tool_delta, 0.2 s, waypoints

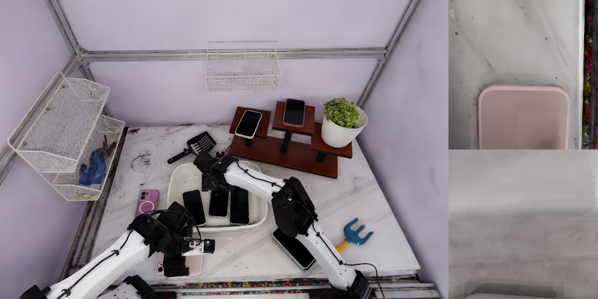R -16 858 522, 1 92 39, 100 -1 0, 88. L -115 802 231, 29 96 0, -1 1 -100, 88. Camera 878, 0 77 64, 100 0 0

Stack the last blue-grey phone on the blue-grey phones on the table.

R500500500500500500501 L500500500500500500501
